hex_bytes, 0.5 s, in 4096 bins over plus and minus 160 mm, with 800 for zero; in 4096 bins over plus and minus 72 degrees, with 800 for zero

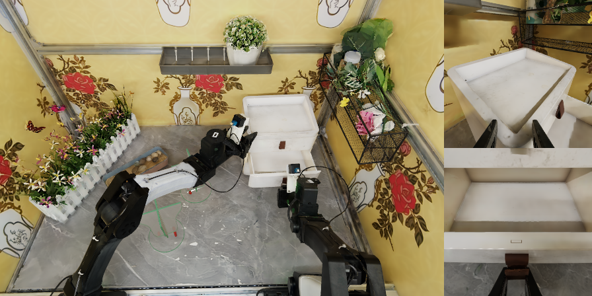R 231 784 484, -6 53 84, 100 0 7, 19. L 101 644 615, 70 6 71, 71 1 -70, 35. Camera 894, 0 76 64, 100 -1 0

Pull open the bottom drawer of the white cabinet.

927814A6A7FF8C9800FFF800800800801804805A0C
